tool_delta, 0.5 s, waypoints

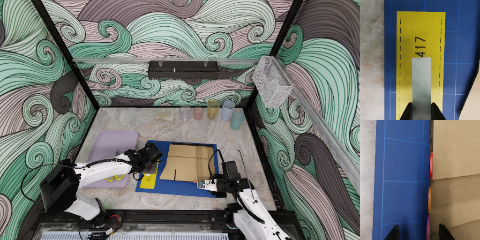R 146 843 274, -44 85 28, 3 -29 96, 43. L -169 817 365, 0 92 39, 100 2 -5, 18. Camera 887, 0 76 65, 100 0 0

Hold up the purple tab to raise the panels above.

R490510510494495501499 L496494520496503502494
